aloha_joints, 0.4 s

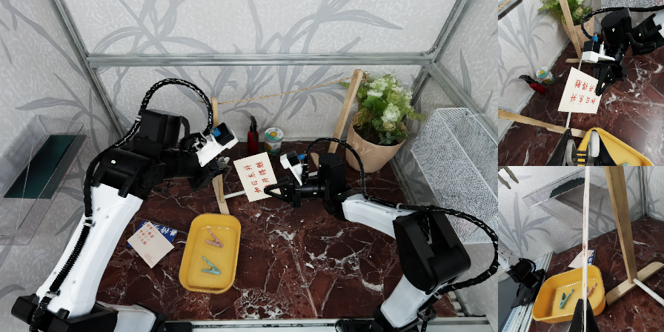R joints 21 99 56 27 -65 9, 334 -9 222, 5 99 -13, 91 -10 -41, 1. L joints -22 78 100 -61 26 35, 294 107 387, 47 -66 -58, -87 -44 -21, 20. Camera -123 50 886, 64 0 -77, -1 -100 0
[-0.381, 1.362, 1.739, -1.062, 0.452, 0.610, 0.21, 0.375, 1.719, 0.970, 0.465, -1.130, 0.158, 0.01]

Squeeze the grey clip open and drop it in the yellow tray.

[-0.430, 1.324, 1.570, -1.099, 0.306, 0.551, 0.19, 0.371, 1.675, 0.924, 0.248, -1.150, 0.152, 0.00]
